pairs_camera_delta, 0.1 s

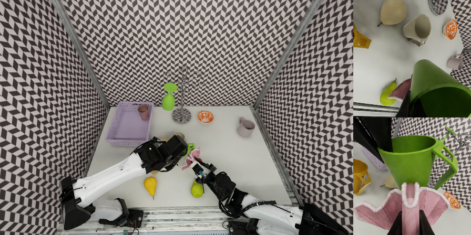R 88 210 730, -55 -54 63, 70 -72 0, 18. L 0 174 707, 29 14 95, 61 -79 -7, 5. Camera 879, 1 -63 -77

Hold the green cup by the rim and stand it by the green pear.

R: position x=-8 y=-13 z=-9 rotation rx=+0.5 ry=+0.1 rz=+0.7 grip=-18 | L: position x=+16 y=+18 z=-9 rotation rx=-4.4 ry=+4.1 rz=+4.0 grip=-5
